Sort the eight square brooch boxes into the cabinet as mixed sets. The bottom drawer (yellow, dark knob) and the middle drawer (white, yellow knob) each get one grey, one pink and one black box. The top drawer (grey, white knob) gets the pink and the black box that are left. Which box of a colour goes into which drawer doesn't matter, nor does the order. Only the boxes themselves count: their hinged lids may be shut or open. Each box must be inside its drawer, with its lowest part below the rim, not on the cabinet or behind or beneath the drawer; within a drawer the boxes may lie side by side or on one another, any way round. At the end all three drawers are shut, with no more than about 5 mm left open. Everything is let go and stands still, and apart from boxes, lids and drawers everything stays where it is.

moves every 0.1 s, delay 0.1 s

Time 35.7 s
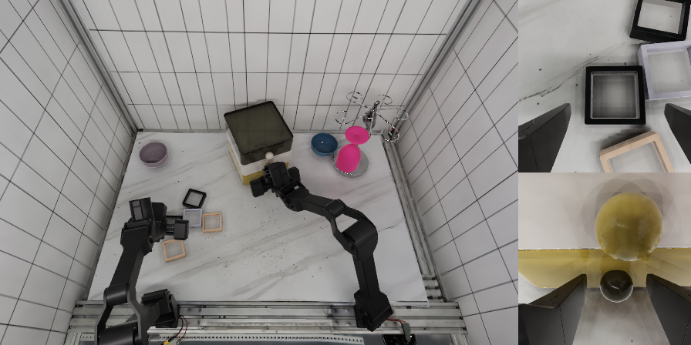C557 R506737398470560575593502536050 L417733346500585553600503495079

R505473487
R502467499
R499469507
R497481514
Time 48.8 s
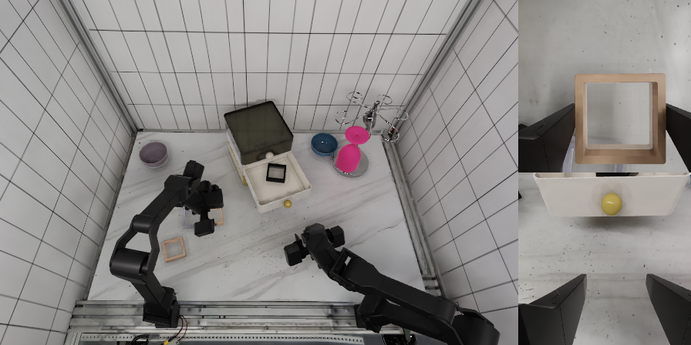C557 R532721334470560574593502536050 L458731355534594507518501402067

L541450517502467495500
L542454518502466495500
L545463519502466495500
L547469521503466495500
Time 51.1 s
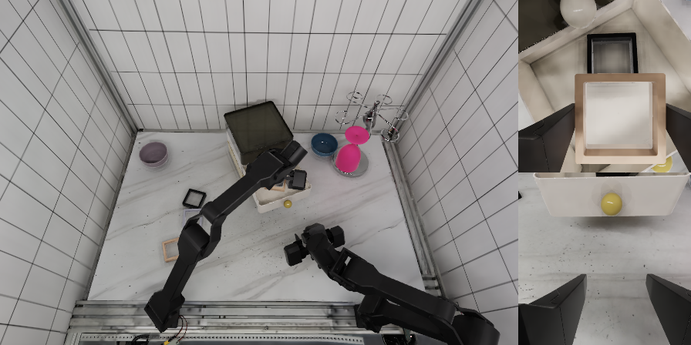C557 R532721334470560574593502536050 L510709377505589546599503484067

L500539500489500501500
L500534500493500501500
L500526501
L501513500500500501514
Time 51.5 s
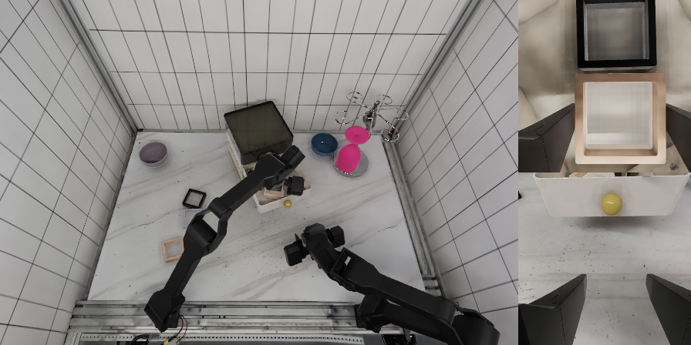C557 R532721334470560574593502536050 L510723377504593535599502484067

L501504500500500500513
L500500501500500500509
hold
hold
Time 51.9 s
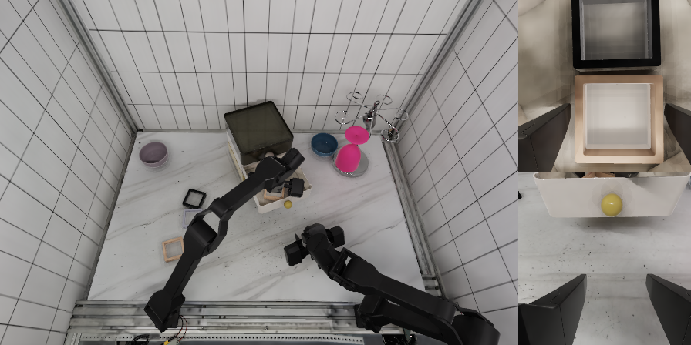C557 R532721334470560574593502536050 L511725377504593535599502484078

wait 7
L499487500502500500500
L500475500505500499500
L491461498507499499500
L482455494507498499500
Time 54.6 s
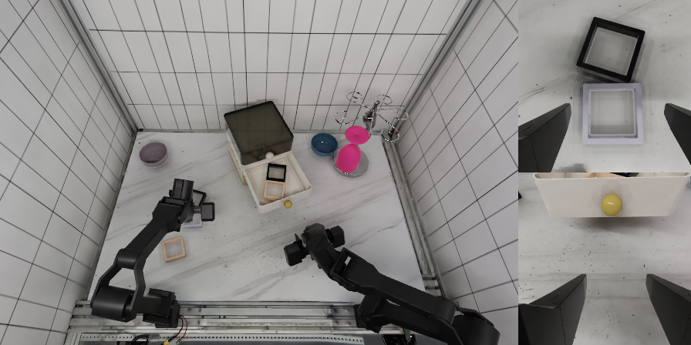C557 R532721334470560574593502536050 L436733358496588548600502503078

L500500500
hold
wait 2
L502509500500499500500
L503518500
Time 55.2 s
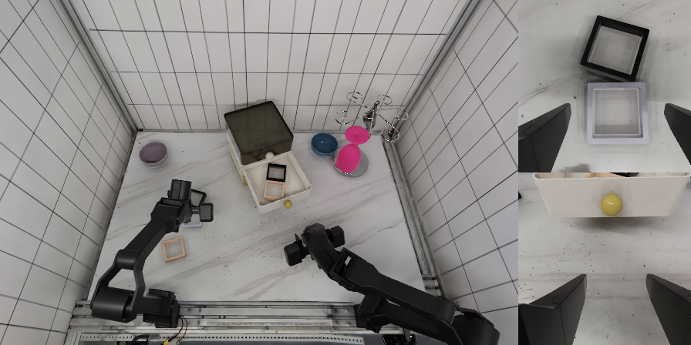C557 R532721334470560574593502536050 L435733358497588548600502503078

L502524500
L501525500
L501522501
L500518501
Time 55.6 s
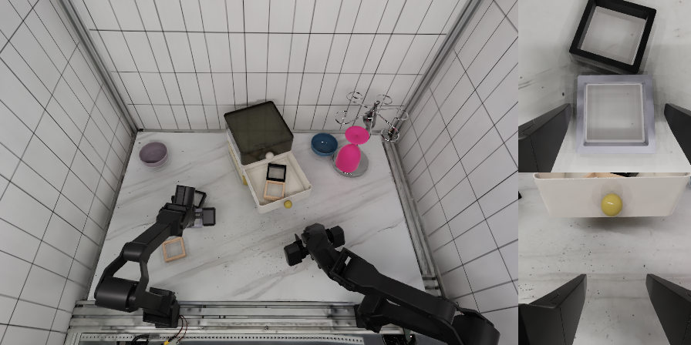C557 R532721334470560574593502536050 L436742358497588548600502503078

L500510500500500500483
L500504500500500500483
L500500500500500500492
L500500500500500500495
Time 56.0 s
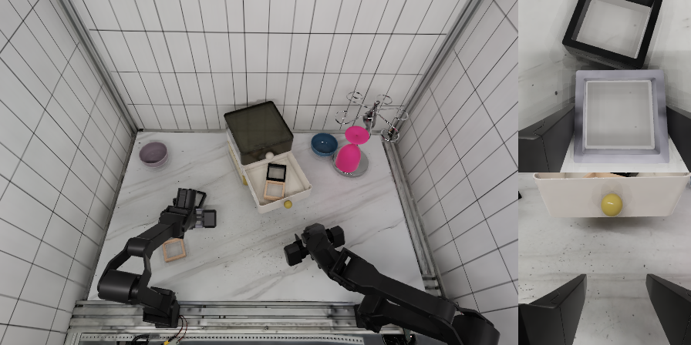C557 R532721334470560574593502536050 L436746358497588548600502503067

L500501500500500500495
L500499501500500500495
L500500500500500500505
hold
L500488500
L500476499
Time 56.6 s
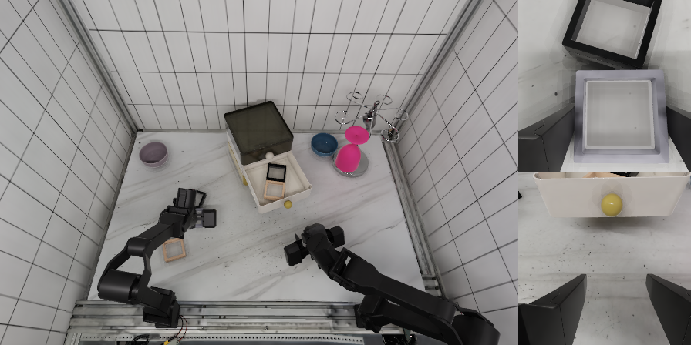C557 R532721334470560574593502536050 L436745358497588548600502503067

L506464502
L511460502
L527457506500502500500
L540456509500504500500
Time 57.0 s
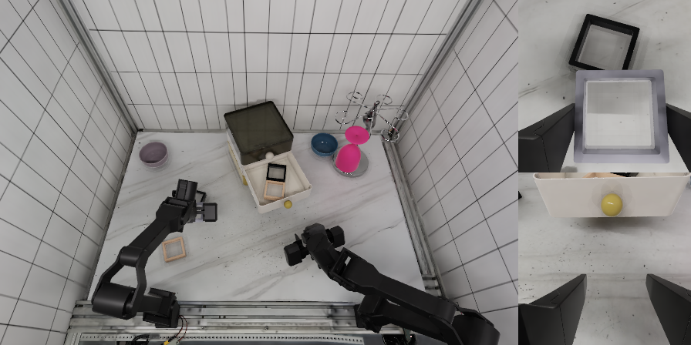C557 R532721334470560574593502536050 L440732359497588548600502503067

L548457511500504499500
L550459512500504499500
L552464513500504499500
L555468514501504500500
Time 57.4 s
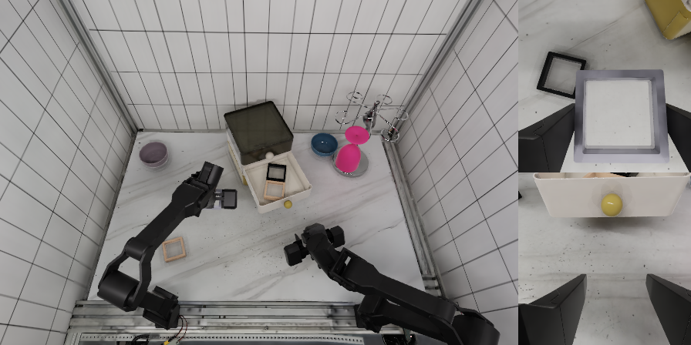C557 R532721334470560574593502536050 L459715364500588548600502497067

L557477516500504500500
L559483517500504500500
L560490519500504499500
L561496519500504500500
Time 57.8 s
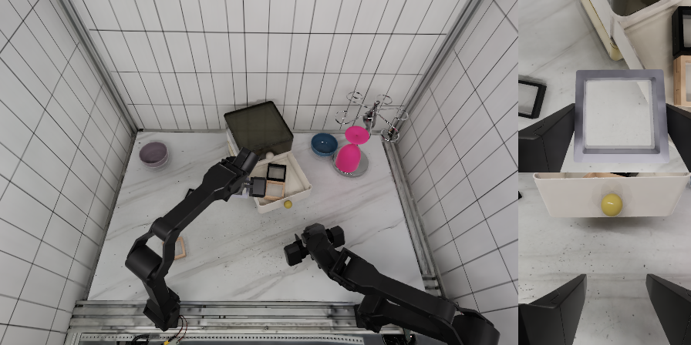C557 R532721334470560574593502536050 L482707370503588548600502491067

L559501518500504500500
L557503518501503500500
L543502514501503499500
L530502510
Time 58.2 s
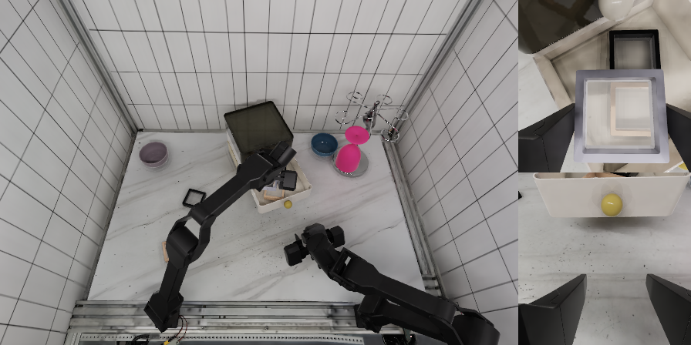C557 R532721334470560574593502536050 L505708377505588548599502485067

L514501505
L504500502
hold
hold
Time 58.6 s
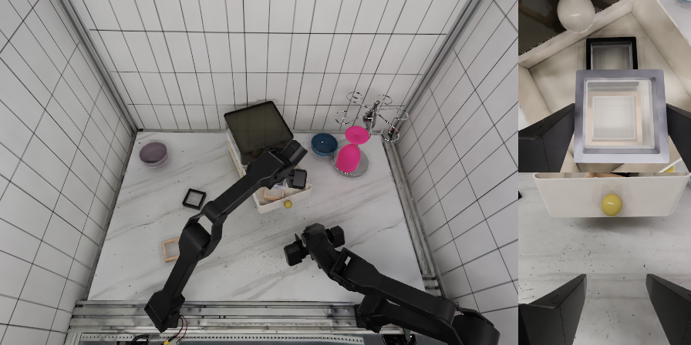C557 R532721334470560574593502536050 L511708378506587548599502484067

hold
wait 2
L501512500
L502527500
L501531500
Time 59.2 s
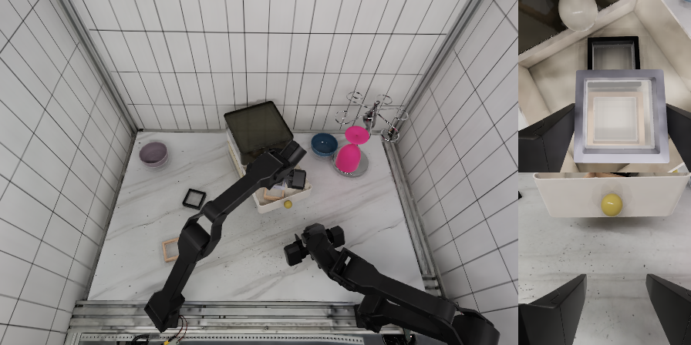C557 R532721334470560574593502536050 L511711379506587548599502485067

L501527500
L501514500500500500514
L500505500500500500513
L499500500500500500509
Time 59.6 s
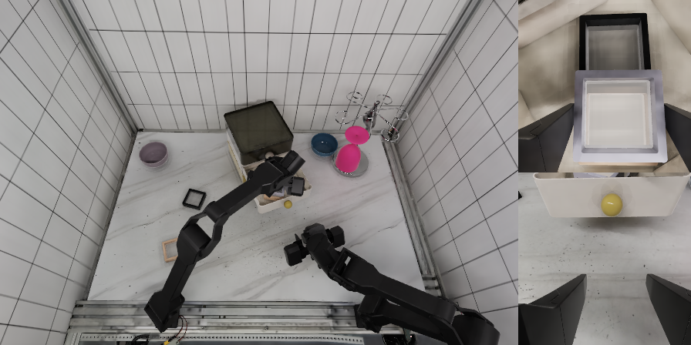C557 R532721334470560574593502536050 L511720378505588548599502484078

hold
hold
hold
hold
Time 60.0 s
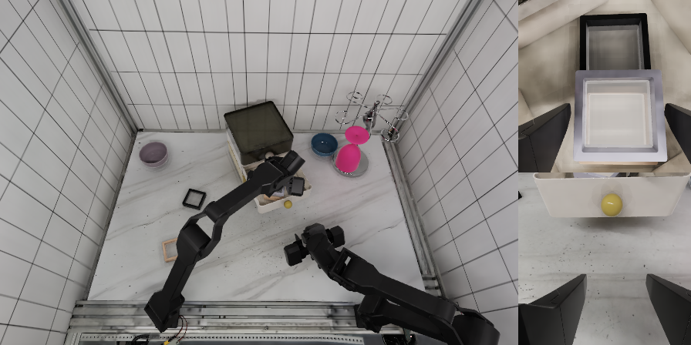C557 R532721334470560574593502536050 L511720378505588548599502484079

hold
L499488499
L498477499
R495500512 L481473491500497500500
R490500524499499499500 L465475483501495500500
R484499539 L451487476501493500500
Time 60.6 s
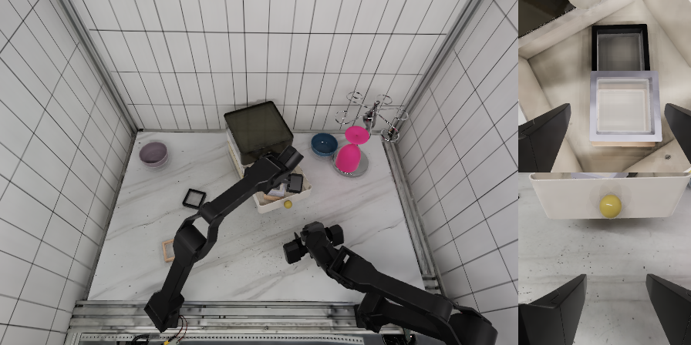C557 R531721337471560574593502536050 L506712376504588548599502486079

R480498548499499499500 L445494473501492500500
R480497547 L443504471500491500500
R483498541 L442508471501491500500
R487500532 L445513471501492500500
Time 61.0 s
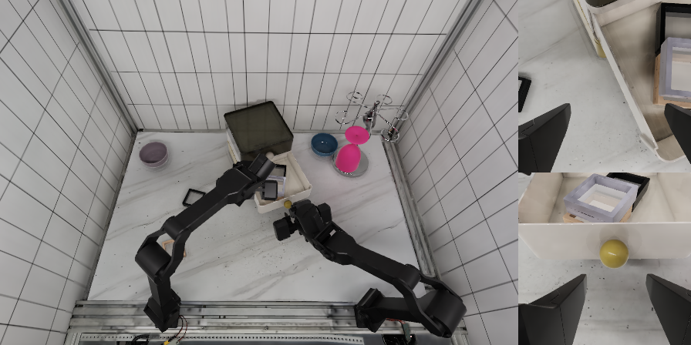C557 R524721355470562573593501537050 L484710365499587549600503498079

R488498527 L445516472501492500500
R488499529 L446520472501492500500
R486498533 L447523472501492500500
R484496539501500501500 L447524472501491501500
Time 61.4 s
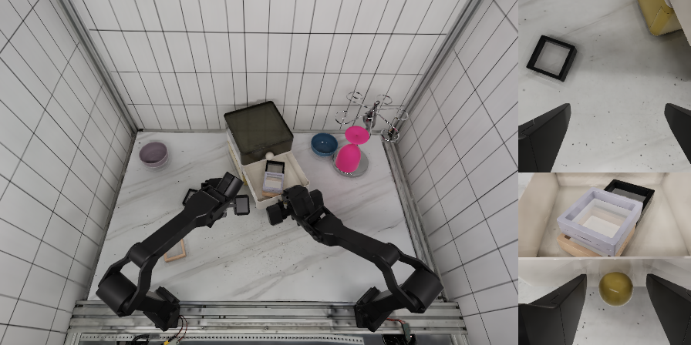C557 R519721367471562572593501536050 L462716354494586550600502509079

R483497542502500501500 L447523471501491501500
R482496543 L447523471501492500500
R482496543502500501500 L447523472501492500500
R483496539 L449522473500493501500
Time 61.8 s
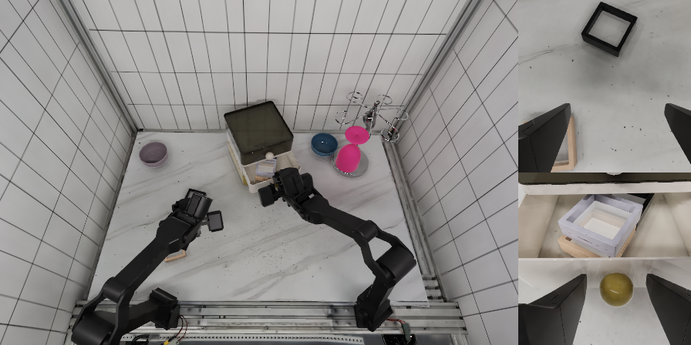C557 R512720384470561573593502536050 L440725343487585551598502521079

R486498534 L451522473500493501500
R489498527501499500500 L463516480501494501500
R490499523 L474512485500496500500
R492499517 L489504493
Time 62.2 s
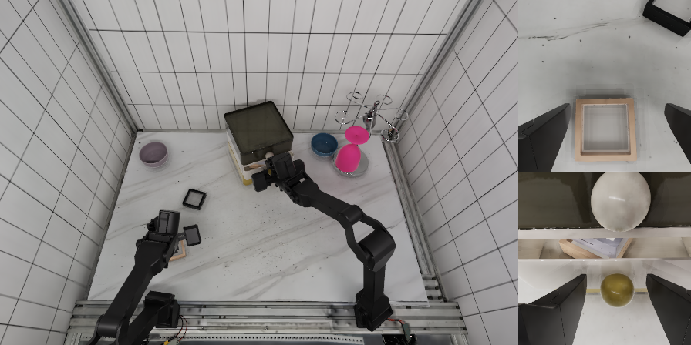C557 R507720396470560574593502536050 L423732333482585549595503530079

R494499513 L496502498
R498499507
hold
hold
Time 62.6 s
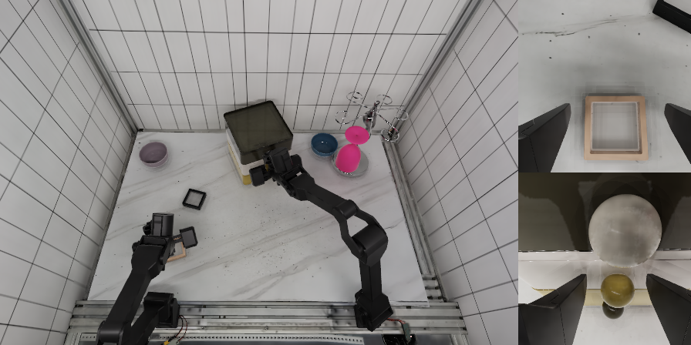C557 R506720401470560574593502537050 L421733332482585549595502531079

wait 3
R503499492
R506498483
R507486482
R504473486
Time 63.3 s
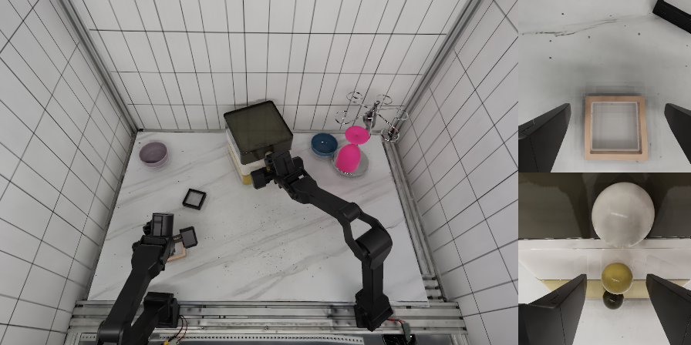C557 R507719397469560574593502537050 L421733332482585549595502531079

R501467497
R499470506
R495481512
R493493515
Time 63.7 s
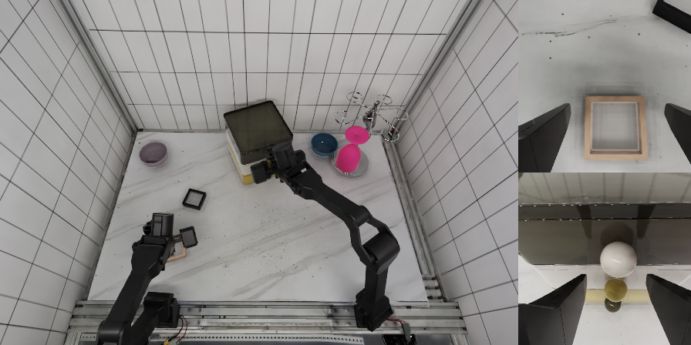C557 R507707397469559574593502537050 L421733332482585549595502531079

R497500509500500500473
R499500502500500500473
R500502499500500500487
hold
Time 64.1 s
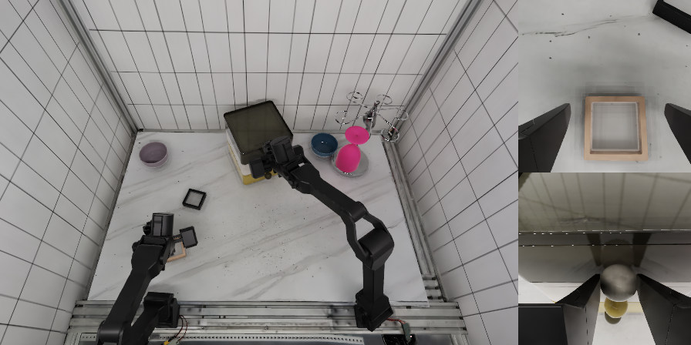C557 R505706400469559574593502537027 L421733332482585549595502531079

hold
hold
R501501500499500500506
hold
R505501489 L500509500
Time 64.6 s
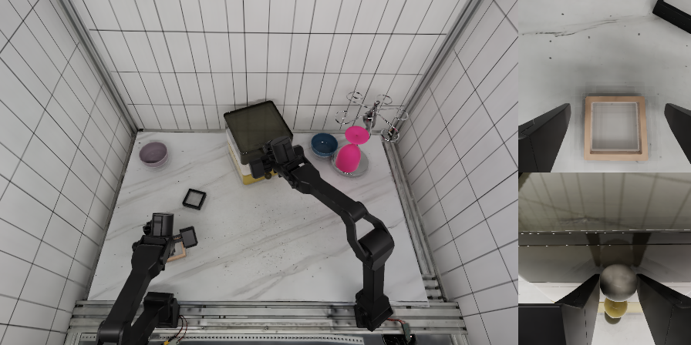C557 R505706400469559574593502537028 L421733332482585549595502531079

R508501478 L501517501
R513502468 L501523501
R514503463 L501525501
R516504461 L500523501
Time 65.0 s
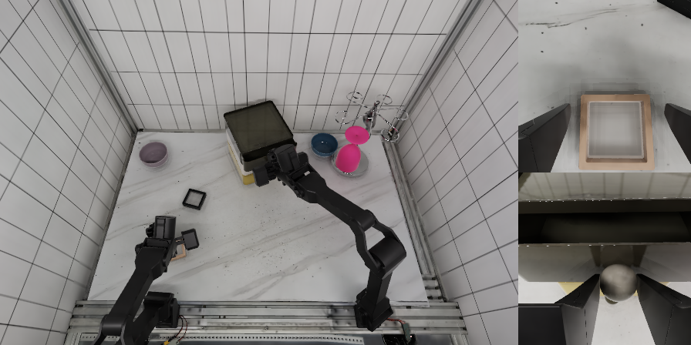C557 R509706391469559574593502537028 L422740333482585549595502531079

R515504461 L500519500
R516503462 L500510500500500500483
R516503461 L500503500500500500483
R513503467499501500500 L500500500500500500492
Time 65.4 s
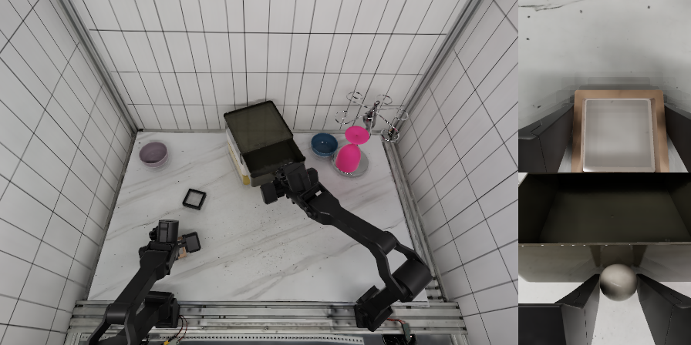C557 R515706376469559575593502537028 L422746333482585549595502531069

R511503472 L500500500500500500495
R506503485499500499523 L500500500500500500495
R502502495499500499523 L499500500500500500495
R500502500499500500514 L500500500500500500505
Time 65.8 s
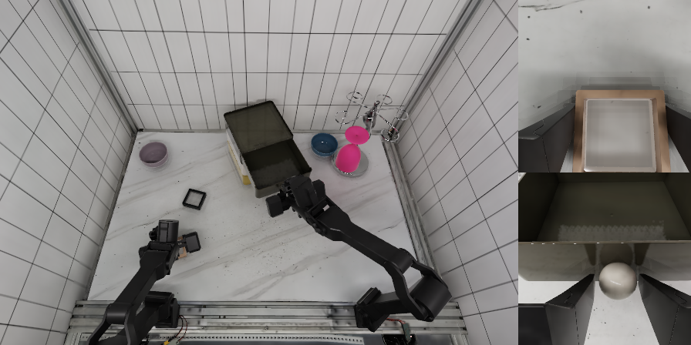C557 R519707366470559574593501537045 L422746333482585549595502531067

hold
hold
hold
hold
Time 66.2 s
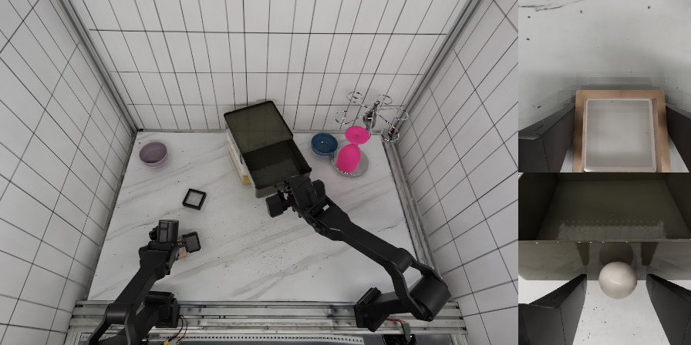C557 R519707367470560574593501537050 L422746333482585549595502531067

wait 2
R506498490 L500489500
R511496480 L500477500
R530495481 L510465506501503500500
R546493487 L519460511501506500500
R544494494 L531457518502509501500
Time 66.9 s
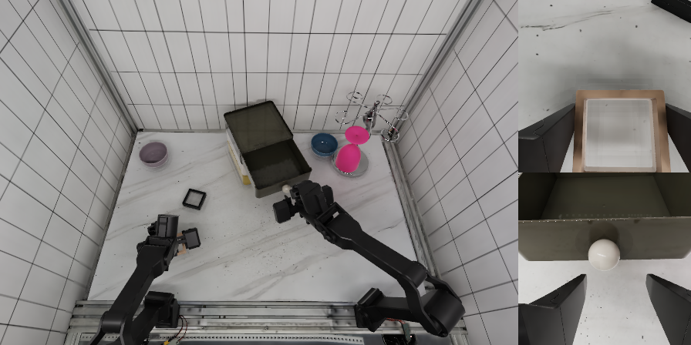C557 R527705361470559574593502536050 L424736334484585550596502528067

R533496496500499499500 L538458523502511501500
R516498498 L543459526502513500500
R506500499 L543460526502513500500
R499501499 L543460527502513500500
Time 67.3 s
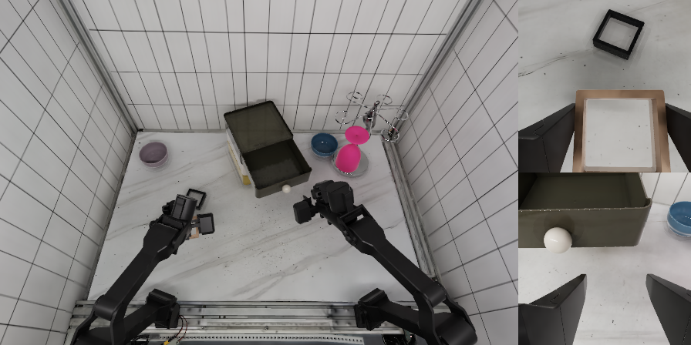C557 R538703359469560574593502537050 L439719344491583555599502513067

L543459527502513500500
L543460527502513501500
L543460526502513501500
L545464527502513500500
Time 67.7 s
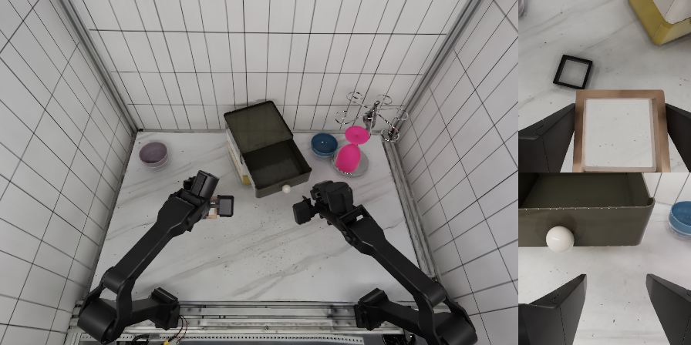C557 R538703359469560574593502537050 L457703355501582557600502495067

L546467529502514500500
L549474531502514500500
L551478532502514500500
L553486533502514500500
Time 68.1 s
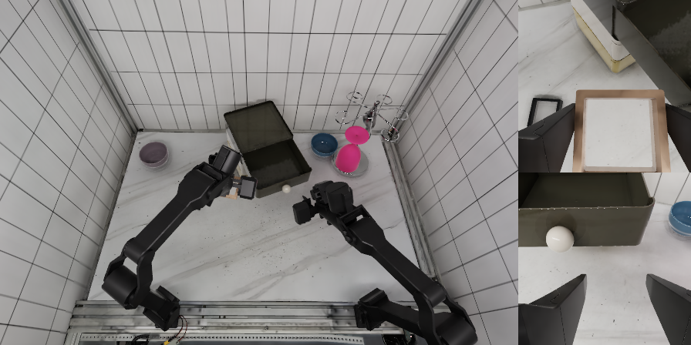C557 R538703359469560574593502537050 L476691367512580558597503476067

L554490533502514499500
L552495532502513499500
L550497531502512500500
L537499524501509500500
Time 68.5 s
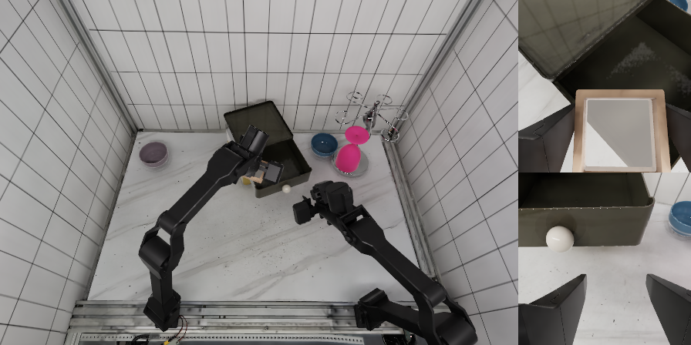C557 R538703359469560574593502537050 L497689380524579557591502459067

L526499517501506500500
L513499508
L504500503
hold
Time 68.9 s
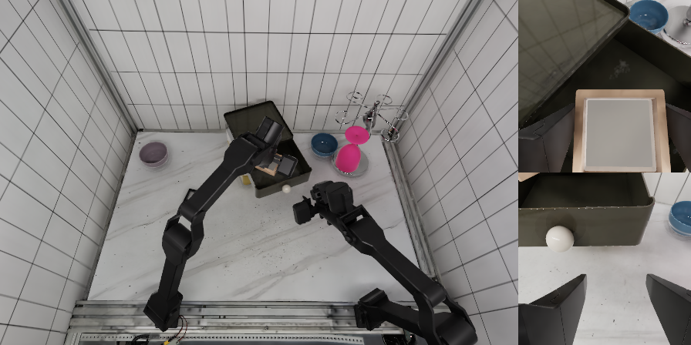C557 R538703359469560574593502537050 L507689386528579555588502452067

hold
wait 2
L501510500497500501500
L500521501495500503500
L501532501493500504500
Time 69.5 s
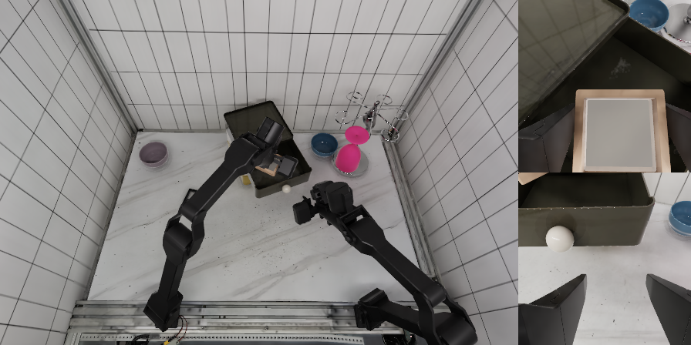C557 R538703359469560574593502537050 L507691386527580554588503452067

L500538500492500504500
L500531500494500502500
L500525500
L501512501500500500514
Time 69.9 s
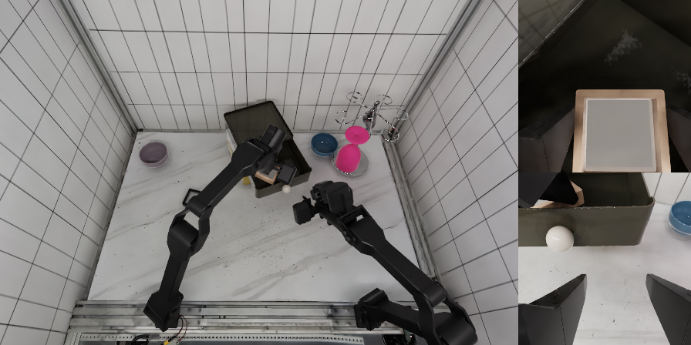C557 R538703359469560574593502537050 L507704386523585546588503452067

L501504501500500500513
L500499500500500500509
hold
hold
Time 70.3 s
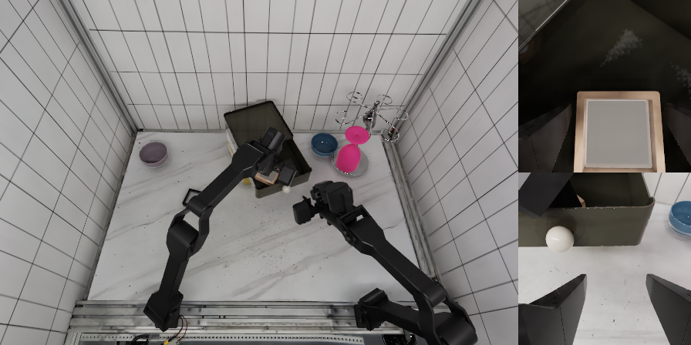C557 R538703359469560574593502537050 L507706386523585547588502452078

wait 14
L500487500503500499500
L500474501505500498500
L488468498505499498500
L477468494504499498500
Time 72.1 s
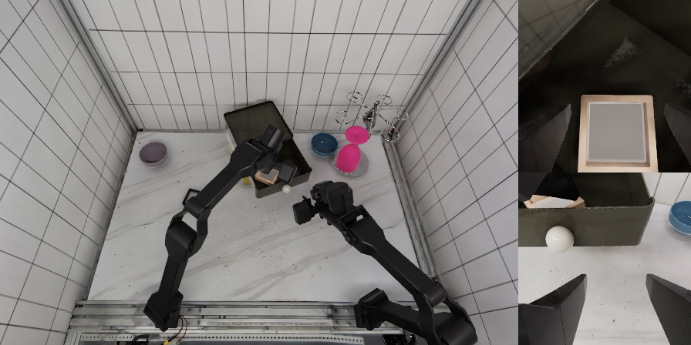C557 R538703359469560574593502537050 L506699386525583550588502452079

L456479490501497499500
L442489487499496501500
L435500487498495502500
L435506487497496502500
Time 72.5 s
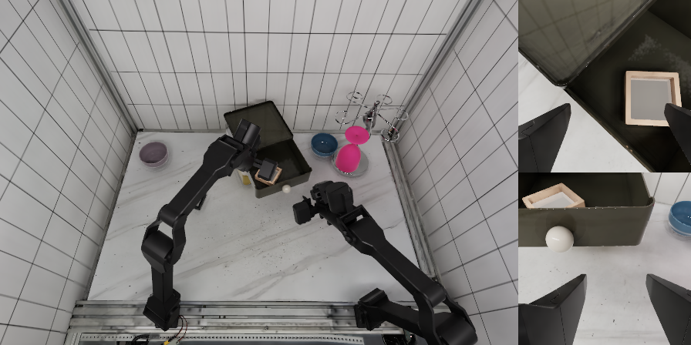C557 R538703359469560574593502537050 L488691382523582552590502456079

L439519489497496501500
L441527490497495501500
L447539494497495502500
L452545496497496502500
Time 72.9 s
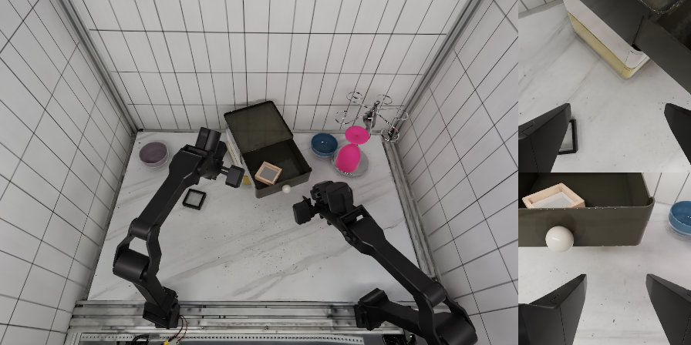C557 R538703359469560574593502537050 L463699378518585550593502463079

L456551497497496501500
L458552498498496501500
L460552498498496501500
L462550498497496501500
